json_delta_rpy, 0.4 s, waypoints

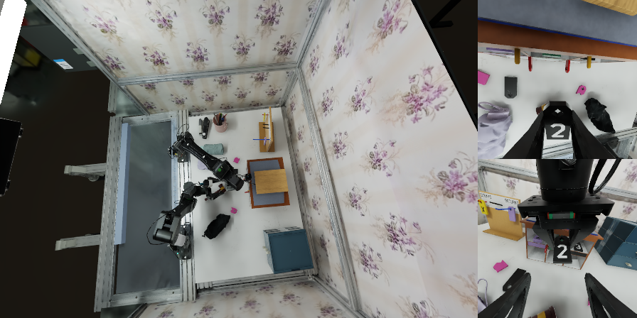R 259 -12 160, 100 6 -5, 7 -98 18, 73. L 341 -14 170, 24 -20 -95, 6 -97 22, 33. Camera 352 -168 1279, 3 27 -96, 99 -11 0

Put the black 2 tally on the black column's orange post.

{"right": {"position": {"x": -0.3, "y": 0.0, "z": 0.0}}, "left": {"position": {"x": -5.9, "y": 4.6, "z": -2.7}, "rotation": {"roll": 1.7, "pitch": 1.1, "yaw": 0.1}, "grip": 0.24}}
